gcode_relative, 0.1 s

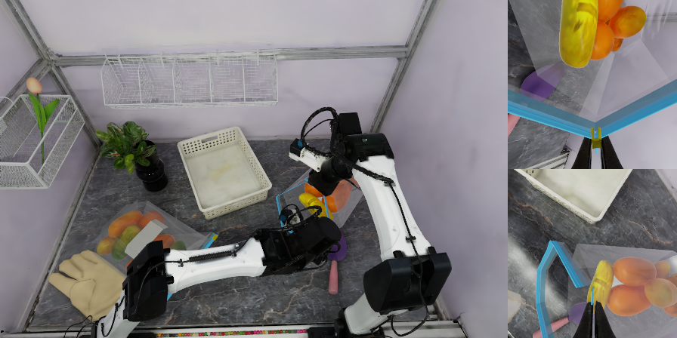R 340 -228 251, 34 31 -89, 79 -61 9, 5. L 225 -268 185, 56 -63 -54, 42 -35 84, 7. Camera -121 -60 875, 63 -1 -77, -3 -100 -1

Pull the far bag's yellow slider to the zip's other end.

T1 G91 G1 X0.0 Y0.9 Z0.0 A0.0 B0.0 C0.0 S13.9
T2 G91 G1 X0.0 Y0.0 Z0.0 A0.0 B0.0 C0.0 S0.0
